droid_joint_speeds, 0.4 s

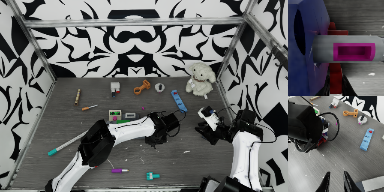R joints -31 62 49 -59 -52 -68, 244 -293 196, 56 58 -59, 73 -69 2, 21. L joints -60 137 113 -58 -11 -62, 266 -107 23, 22 0 -98, 2 -100 1, 17. Camera -130 -47 861, 64 -1 -77, -1 -100 0

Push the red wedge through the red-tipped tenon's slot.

[0.00, 0.00, 0.00, 0.00, 0.00, 0.00, 0.76, 0.02, -0.02, -0.01, 0.04, -0.04, -0.01, 0.99]
